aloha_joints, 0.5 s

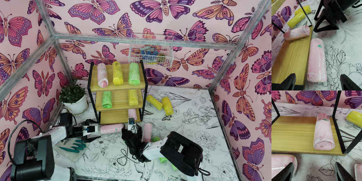R joints 61 117 52 36 44 20, 332 42 65, 91 20 -36, 22 -98 0, 69. L joints 15 83 34 -21 61 96, 275 227 92, 39 -80 -45, -89 -20 -41, 73. Camera -102 2 882, 67 3 -75, 7 -100 3
[0.266, 1.456, 0.586, -0.375, 1.068, 1.682, 0.82, 1.058, 2.037, 0.899, 0.630, 0.768, 0.353, 0.78]

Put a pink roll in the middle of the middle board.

[0.266, 1.456, 0.586, -0.375, 1.069, 1.682, 0.82, 1.060, 1.684, 0.853, -0.073, 0.615, 0.543, 0.77]
